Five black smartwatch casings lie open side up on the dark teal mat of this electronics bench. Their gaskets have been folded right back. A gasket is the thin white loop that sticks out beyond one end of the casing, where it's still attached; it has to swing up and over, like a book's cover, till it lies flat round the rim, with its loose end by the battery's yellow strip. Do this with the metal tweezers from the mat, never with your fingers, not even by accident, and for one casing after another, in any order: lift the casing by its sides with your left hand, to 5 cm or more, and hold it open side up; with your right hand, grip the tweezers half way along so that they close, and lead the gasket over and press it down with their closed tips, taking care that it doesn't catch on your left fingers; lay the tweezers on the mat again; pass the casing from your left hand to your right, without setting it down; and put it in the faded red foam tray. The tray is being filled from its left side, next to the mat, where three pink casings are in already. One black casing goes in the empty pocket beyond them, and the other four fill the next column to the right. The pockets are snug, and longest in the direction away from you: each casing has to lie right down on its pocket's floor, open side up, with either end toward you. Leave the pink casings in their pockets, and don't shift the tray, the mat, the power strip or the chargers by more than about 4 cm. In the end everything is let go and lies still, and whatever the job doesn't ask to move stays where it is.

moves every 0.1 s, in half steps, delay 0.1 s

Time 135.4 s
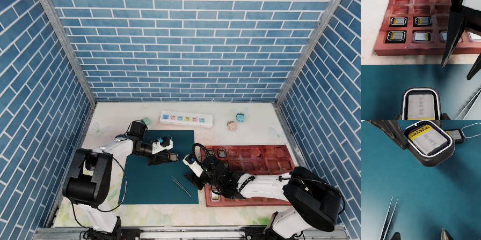C550 R511703345432559543554501584039 L493695357586551502502499400037

R482458516511432525507
R482452519511432528505
R482448519512432529508
R486450515511434528505
R487462498506448522500
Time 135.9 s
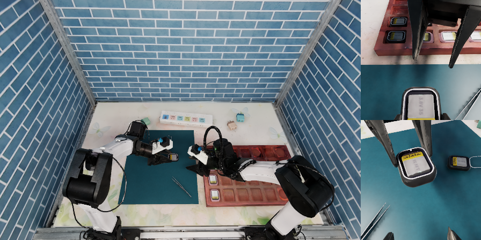C550 R512699356414547520523500597052 L493695357586551502502499400037

R486470491502454517500
R484476488499458514500
R483478496498464513500
R485484498496474511500
R485488489494482508500
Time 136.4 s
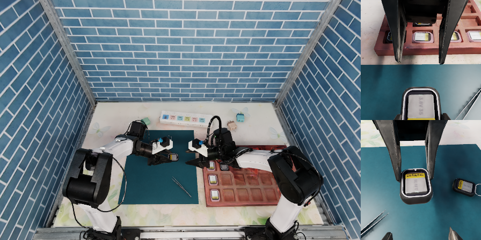C550 R510696358409541506505496600052 L493695357586551502502499400037

R481490487493486507500
R479488492494488505500
R478486496494490505500
R481486490493490504500
R485488486493490504500
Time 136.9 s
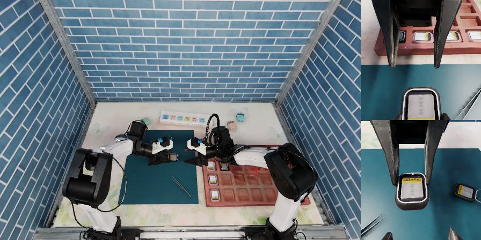C550 R508696360408540503502496600052 L493695357586551502502499400037

R490488485493492504500
R490490485493492504500
R490490485493492504500
R490490485493492504500
R492492488493494504500
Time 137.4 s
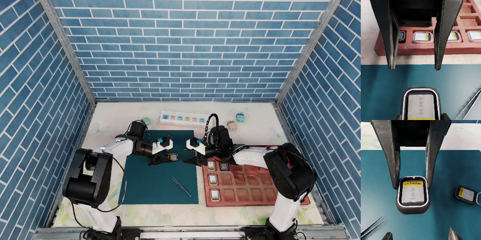C550 R507695359408539502501496600052 L493695357586551502502499400037

R496494490493496501500
R499498493494498500500
hold
hold
hold
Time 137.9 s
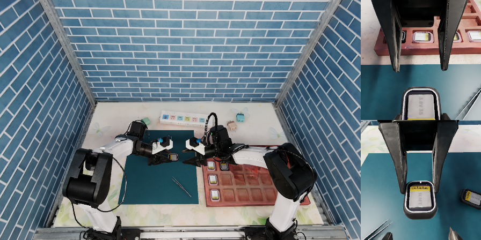C550 R506694358408538499498499600052 L493695357586551502502499400037

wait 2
R494498502
R489500502
R474500501
R464504502
R460506506
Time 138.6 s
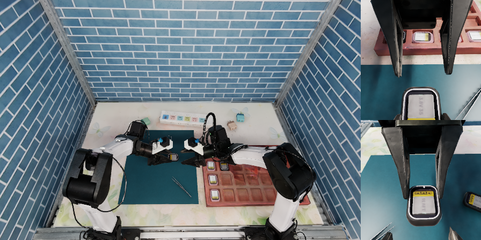C550 R504694357408538497496500600052 L493695357586551502502499400037

R462504512
R471502515506506500500
R478500517506506500500
R485500516506506500500
R488500516506506500500
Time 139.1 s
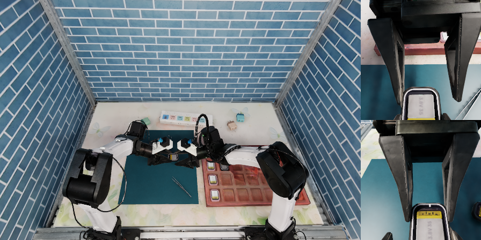C550 R497695356408538495495502600052 L493695357586551502502499400037

R493500517506506500500
R495500515507506502500
R498502515507504502494
R498502513506504500494
R499502511506504500487
